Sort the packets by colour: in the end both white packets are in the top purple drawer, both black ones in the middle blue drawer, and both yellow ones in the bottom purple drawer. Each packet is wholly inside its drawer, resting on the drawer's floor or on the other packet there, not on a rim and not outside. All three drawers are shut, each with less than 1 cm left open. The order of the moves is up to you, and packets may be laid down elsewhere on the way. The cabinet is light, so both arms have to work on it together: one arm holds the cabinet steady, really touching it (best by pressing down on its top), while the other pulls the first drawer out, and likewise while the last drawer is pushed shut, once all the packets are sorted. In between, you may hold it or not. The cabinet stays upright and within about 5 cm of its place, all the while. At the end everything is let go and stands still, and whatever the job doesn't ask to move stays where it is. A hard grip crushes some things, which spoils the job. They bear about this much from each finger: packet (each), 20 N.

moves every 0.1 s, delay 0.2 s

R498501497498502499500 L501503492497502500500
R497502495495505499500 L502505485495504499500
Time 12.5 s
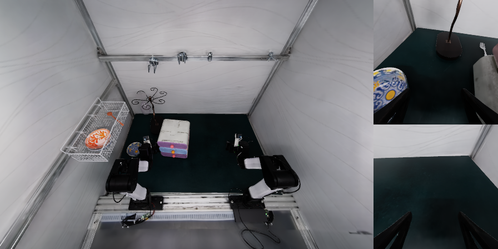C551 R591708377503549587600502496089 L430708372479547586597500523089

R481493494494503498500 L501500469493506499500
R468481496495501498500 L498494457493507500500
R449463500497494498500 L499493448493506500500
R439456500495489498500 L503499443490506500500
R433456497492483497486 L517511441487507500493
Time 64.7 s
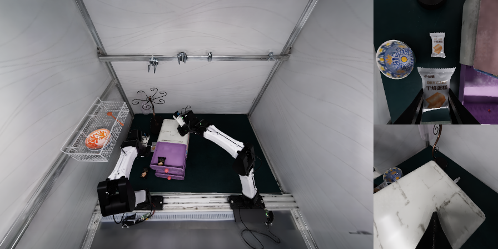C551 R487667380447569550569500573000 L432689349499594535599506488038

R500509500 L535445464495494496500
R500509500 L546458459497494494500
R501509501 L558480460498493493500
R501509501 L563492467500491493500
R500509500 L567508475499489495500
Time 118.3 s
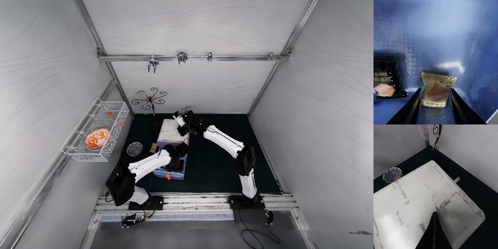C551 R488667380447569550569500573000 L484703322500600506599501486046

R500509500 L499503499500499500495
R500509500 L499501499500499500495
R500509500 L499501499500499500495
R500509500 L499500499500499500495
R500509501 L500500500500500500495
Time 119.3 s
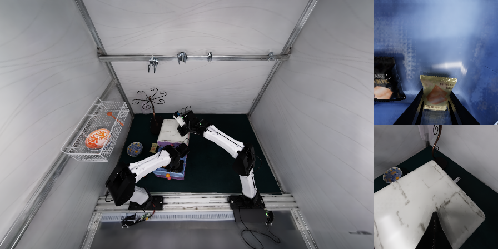C551 R488667380447569550569500573000 L483704322500600506599501487037

R500509500 L513449521531496483500
R500509500 L517437523540495478500
R500509500 L519434524544493476500
R500509500 L523436522544491475500
R500509500 L526436522544489474500
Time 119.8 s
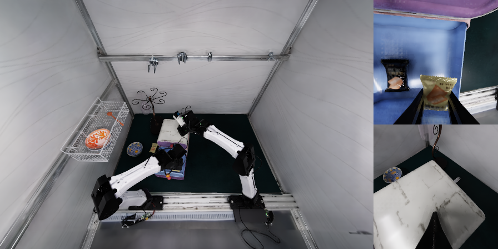C551 R488667380447569550569500573000 L487688326520590539598484487037

R500509500 L533442516537489474500
R500509500 L538447511530489474500
R500509500 L545476496516493477500
R500509500 L549503481505497480500
R500509500 L543537468487502493500
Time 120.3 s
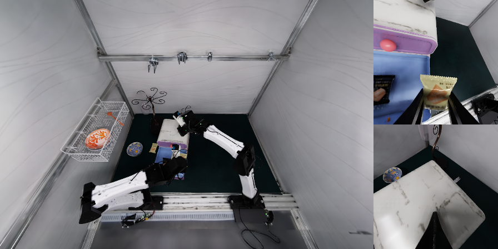C551 R488667380447569550569500573000 L500673325538560570591464481037

R500509500 L536554462474505504500
R500509500 L527553466466507513500
R500509500 L522548467462510518500
R500509501 L518542474462509521500
R500509501 L512543479463508524500
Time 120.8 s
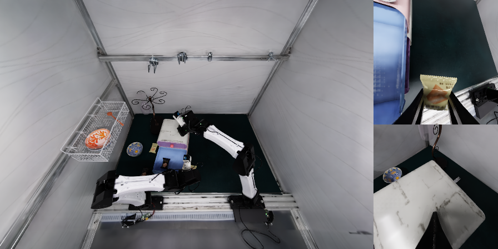C551 R488667380447569550569500573000 L512695312534582546594470484037

R500509500 L506548487467506526500
R500509500 L502549494471504527500
R499509500 L503542500482503518500
R500509500 L506534504492503510500
R500509500 L503521501497503504500
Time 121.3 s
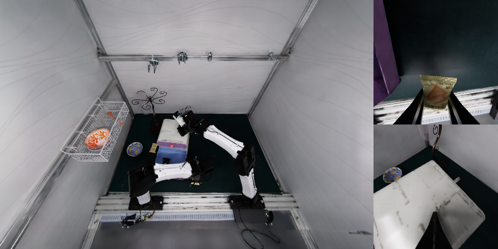C551 R488667380447569550569500573000 L517716311504599509600497491037

R500509501 L502514501499503502500
R500509500 L502508501
R500509500 L501506500
R500509500 L500505500499502501530
R500509500 L499505499499502501530
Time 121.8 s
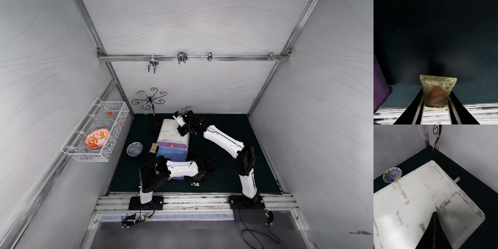C551 R488667380447569550569500573000 L517721311500600507600500490037

R500509500 L498504499499502502518
R500509500 L497504499499502502500
R500509500 L497497496
R500509500 L498489494498500500500
R500509501 L503473482497500495500
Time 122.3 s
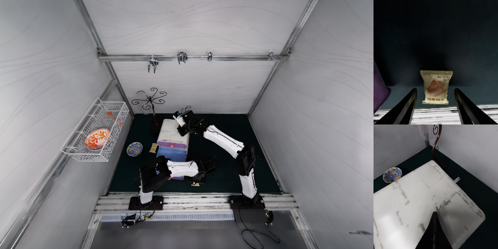C551 R488667380447569550569500573000 L517722311500600507599501490066

R500509501 L507457471496500491500
R500509501 L507435462493502484500
R499509500 L504423456490504480500
R499509500 L488420465487506479500
R500509500 L474422474484507480500
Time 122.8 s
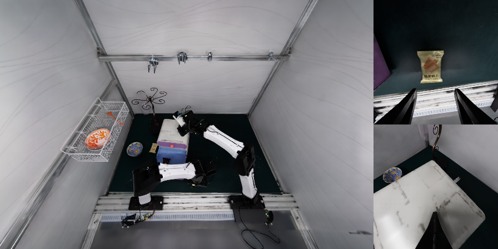C551 R488667380447569550569500573000 L519707301513599501598487486066

R500509501 L456430491485508483500
R500509501 L445437502486510486500
R500509500 L437445512492511491500
R500509500 L434449517498512494500
R500509500 L429456522505511501500
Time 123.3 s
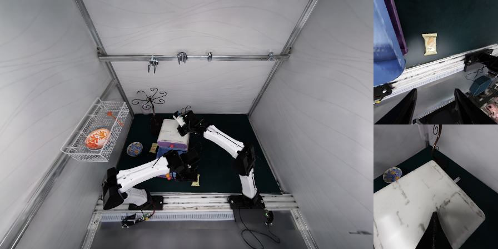C551 R488667380447569550569500573000 L502681303535593487593464489066

R500509500 L424462525511510507500
R500509500 L423469529518507513500
R500509500 L422474534524503517500
R500509500 L422481537529500521500
R500509500 L421486541533498523500
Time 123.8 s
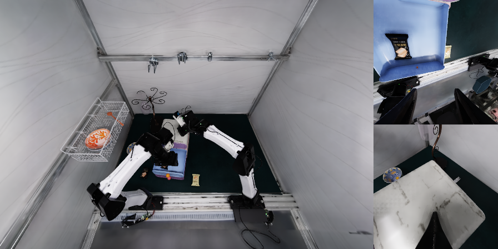C551 R488667380447569550569500573000 L474668318528596501595472486066

R500509500 L425503535532499522500
R500509500 L430518531531500520500
R500509500 L443537522527503514500
R500509501 L455545520527507509500
R500509501 L465552516524509505500
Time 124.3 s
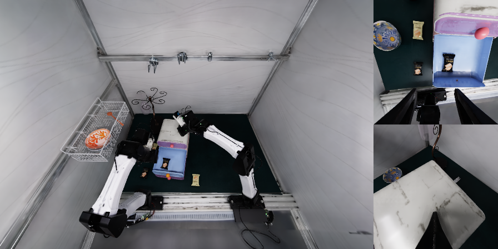C551 R488667380447569550569500573000 L445675326504595531600498491066

R500509500 L471554514521510503500
R500509500 L478552512516510502500
R500509500 L482550510512510501500
R500509500 L487540510509508501500
R500509500 L488533510506505501500
